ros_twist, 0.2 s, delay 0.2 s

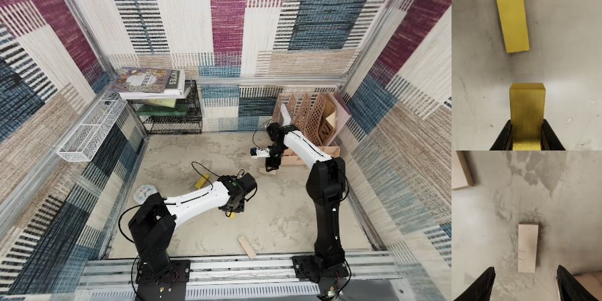R 437 -171 77, 2 15 -99, 98 -20 -1, 67. L 222 32 71, 16 -3 -99, -13 -99 1, 29. Camera -43 58 797, 63 -1 -78, -3 -100 -1

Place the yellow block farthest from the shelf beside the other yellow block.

right_twist: {linear: {x: -0.003, y: 0.004, z: -0.034}, angular: {x: 0.00, y: 0.00, z: 0.00}}
right_gripper: {position: 0.068}
left_twist: {linear: {x: 0.007, y: 0.003, z: -0.034}, angular: {x: 0.02, y: 0.00, z: 0.10}}
left_gripper: {position: 0.018}
